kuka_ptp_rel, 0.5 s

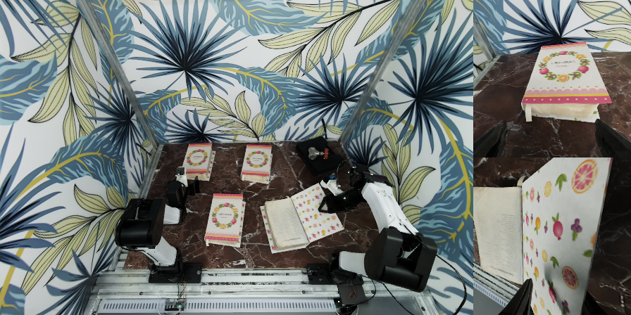R joints -16 73 56 -72 -23 -28, 212 -295 127, 10 37 -92, 24 -91 -34, 44. L joints 1 91 19 54 -1 2, 389 313 92, 95 3 -32, 2 -100 -3, 93. Camera -140 45 879, 64 3 -77, 1 -100 -3

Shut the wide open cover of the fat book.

R: PTP_REL {A1 25.25, A2 -5.49, A3 5.24, A4 -3.05, A5 16.21, A6 24.18}
R: GRIP(43.6)
